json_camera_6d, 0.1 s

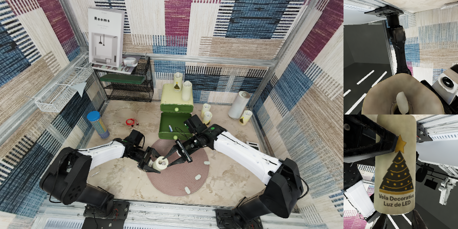R -15 192 599, -83 55 2, 53 82 -22, 30. L -51 234 663, 92 35 -19, 40 -77 50, 52. Camera 817, 1 -66 -75
{"right": {"position": [-0.015, 0.192, 0.599], "rotation": [0.137, 0.177, 0.975, 0.534, 0.816, -0.223], "gripper": 0.030}, "left": {"position": [-0.051, 0.234, 0.663], "rotation": [-0.024, 0.538, 0.842, 0.396, -0.768, 0.502], "gripper": 0.052}}

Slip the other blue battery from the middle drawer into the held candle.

{"right": {"position": [0.006, 0.171, 0.600], "rotation": [0.240, -0.004, 0.971, 0.551, 0.824, -0.132], "gripper": 0.036}, "left": {"position": [-0.051, 0.234, 0.663], "rotation": [-0.024, 0.541, 0.840, 0.397, -0.767, 0.505], "gripper": 0.011}}
